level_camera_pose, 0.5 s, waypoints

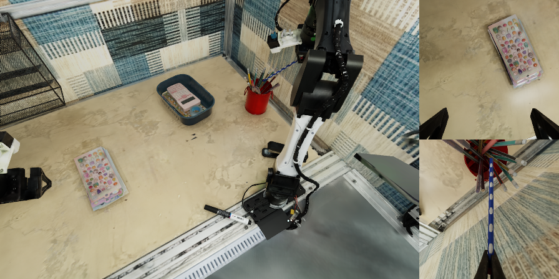R 289 434 626, 9 96 26, 12 -27 96, 4. L -434 497 220, -6 91 41, 99 -1 15, 94. Camera 701, 0 81 58, 100 0 0
R572609406509596526512473596004 L392624305494591541599499515094

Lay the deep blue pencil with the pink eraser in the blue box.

R563602407503592540520460590000 L392624305494591541599500516094
